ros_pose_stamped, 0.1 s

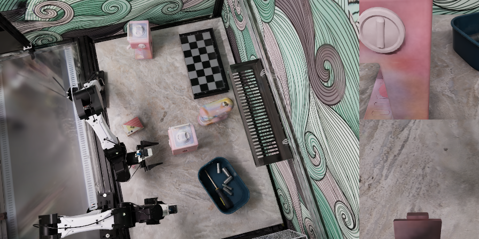R 272 -303 133, 56 -1 -83, -1 -100 0, 24. L 267 -65 108, 97 9 -21, 9 -100 -2, 85. Camera 343 -236 1417, 3 23 -97, 99 -13 0
right_pose: {position: {x: 0.2716, y: -0.3027, z: 0.1329}, orientation: {x: 0.955, y: -0.004, z: 0.295, w: 0.001}}
right_gripper: {position: 0.0245}
left_pose: {position: {x: 0.2670, y: -0.0649, z: 0.1084}, orientation: {x: -0.778, y: -0.030, z: -0.627, w: 0.035}}
left_gripper: {position: 0.0854}

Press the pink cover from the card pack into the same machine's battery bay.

right_pose: {position: {x: 0.2785, y: -0.3037, z: 0.1515}, orientation: {x: 0.942, y: 0.000, z: 0.337, w: 0.000}}
right_gripper: {position: 0.0004}
left_pose: {position: {x: 0.2667, y: -0.0645, z: 0.1075}, orientation: {x: -0.779, y: -0.028, z: -0.626, w: 0.035}}
left_gripper: {position: 0.0844}
